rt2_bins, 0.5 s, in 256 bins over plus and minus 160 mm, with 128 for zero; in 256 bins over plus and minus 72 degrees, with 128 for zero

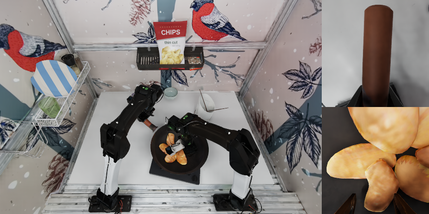R 231 -90 94, -9 -15 -98, 94 32 -13, 53. L 391 162 182, 19 29 -94, 80 -60 -2, 31. Camera -119 51 884, 64 0 -77, -1 -100 -1

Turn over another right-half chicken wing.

0 128 128 128 129 128 128 105 128 128 128 128 128 128 185
